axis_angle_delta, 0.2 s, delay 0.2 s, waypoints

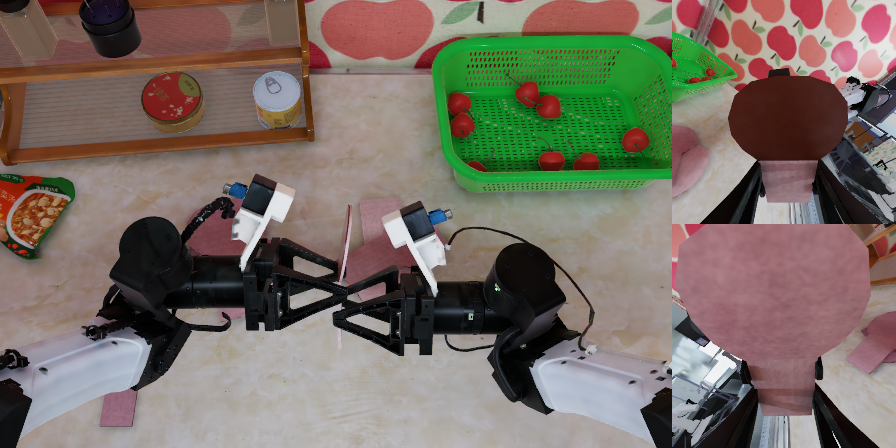R 246 -9 204, 1 100 -1, 69 -1 -72, 53. L 267 3 228, -1 -100 2, -74 2 67, 52. Camera 0 1 848, 48 0 -88, -1 -100 0

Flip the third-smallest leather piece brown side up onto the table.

right position: 0.0 0.0 0.0; rotation: 0.09 0.92 0.39 0.2; gripper: 7.6
left position: 0.0 -0.2 0.0; rotation: -0.79 0.05 0.61 0.5; gripper: 4.3
